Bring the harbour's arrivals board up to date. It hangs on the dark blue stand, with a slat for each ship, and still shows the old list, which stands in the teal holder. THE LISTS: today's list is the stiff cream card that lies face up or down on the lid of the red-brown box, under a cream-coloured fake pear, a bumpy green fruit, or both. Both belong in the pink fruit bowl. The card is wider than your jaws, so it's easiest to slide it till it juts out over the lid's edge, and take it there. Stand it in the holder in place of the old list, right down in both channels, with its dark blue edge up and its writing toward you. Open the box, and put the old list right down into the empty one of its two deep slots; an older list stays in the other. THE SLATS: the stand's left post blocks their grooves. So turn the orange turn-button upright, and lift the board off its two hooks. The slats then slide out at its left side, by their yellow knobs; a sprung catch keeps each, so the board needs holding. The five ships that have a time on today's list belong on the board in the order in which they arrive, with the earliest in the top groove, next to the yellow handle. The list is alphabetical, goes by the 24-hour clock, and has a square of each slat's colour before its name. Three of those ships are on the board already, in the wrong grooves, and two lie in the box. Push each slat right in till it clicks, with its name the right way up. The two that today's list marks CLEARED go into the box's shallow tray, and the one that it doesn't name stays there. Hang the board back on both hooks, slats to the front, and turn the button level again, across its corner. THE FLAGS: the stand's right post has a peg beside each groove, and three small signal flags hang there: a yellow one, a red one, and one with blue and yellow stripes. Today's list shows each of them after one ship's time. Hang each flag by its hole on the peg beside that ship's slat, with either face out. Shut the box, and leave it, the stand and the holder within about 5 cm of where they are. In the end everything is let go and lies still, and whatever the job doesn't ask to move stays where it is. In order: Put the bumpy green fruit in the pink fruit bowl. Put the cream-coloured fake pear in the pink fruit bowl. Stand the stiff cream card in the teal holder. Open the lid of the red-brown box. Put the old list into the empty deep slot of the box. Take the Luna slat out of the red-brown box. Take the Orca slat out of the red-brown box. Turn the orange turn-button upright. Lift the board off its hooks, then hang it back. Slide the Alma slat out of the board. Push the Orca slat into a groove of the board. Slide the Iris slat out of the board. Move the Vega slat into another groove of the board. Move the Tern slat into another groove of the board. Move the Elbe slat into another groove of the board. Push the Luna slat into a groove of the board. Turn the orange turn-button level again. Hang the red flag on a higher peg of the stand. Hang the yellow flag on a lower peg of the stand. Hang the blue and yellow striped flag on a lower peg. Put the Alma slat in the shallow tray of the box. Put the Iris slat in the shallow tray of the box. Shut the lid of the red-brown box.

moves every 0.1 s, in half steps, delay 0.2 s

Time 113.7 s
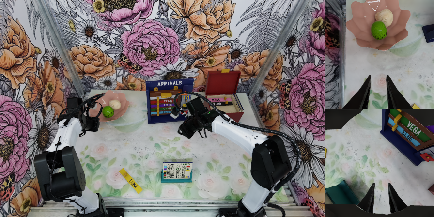C550 R528691376459586531562501578029 L418692382506584554599500487029

R658476563504550502500
R660478561503550500500
R660472561506550500500
R658464568508548501500
